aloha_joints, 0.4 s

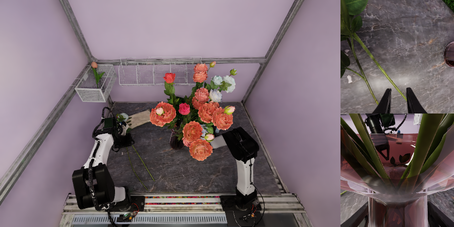R joints 23 121 53 69 -67 2, 350 12 129, 1 100 -1, 100 -1 -1, 78. L joints 12 80 58 -52 23 2, 297 302 118, 33 -32 -89, 5 -93 36, 23. Camera -121 60 878, 65 0 -76, 0 -100 -1
[0.214, 1.388, 1.020, -0.914, 0.399, 0.037, 0.24, 0.408, 2.109, 0.921, 1.207, -1.165, 0.036, 0.84]

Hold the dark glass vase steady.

[0.194, 1.355, 0.959, -0.801, 0.449, 0.045, 0.25, 0.410, 2.109, 0.921, 1.207, -1.163, 0.035, 0.39]
